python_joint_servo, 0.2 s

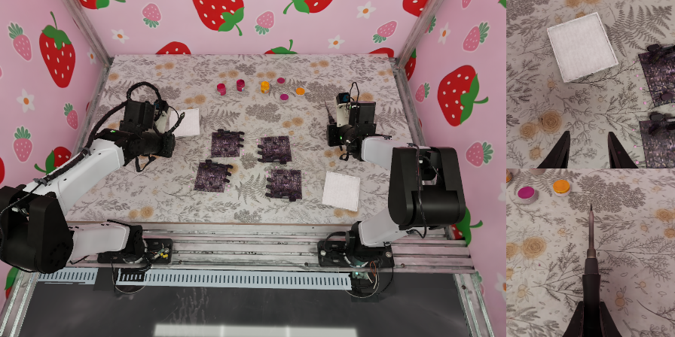R joints 3 88 37 5 -4 -7, 380 -278 61, 71 11 -70, 16 -99 1, 15. L joints -13 70 42 -27 -1 0, 300 239 99, 55 -11 -83, -21 -98 -1, 35. Camera -168 -40 832, 46 2 -89, 2 -100 -2
right.servo_j([0.046, 1.529, 0.650, 0.092, -0.078, -0.115])
right.gripper.move(0.015)
left.servo_j([-0.232, 1.228, 0.736, -0.478, -0.022, -0.005])
left.gripper.move(0.035)

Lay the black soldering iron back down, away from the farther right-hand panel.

right.servo_j([0.006, 1.651, 0.591, 0.305, -0.209, -0.216])
right.gripper.move(0.000)
left.servo_j([-0.051, 1.181, 0.700, -0.497, 0.115, 0.186])
left.gripper.move(0.036)
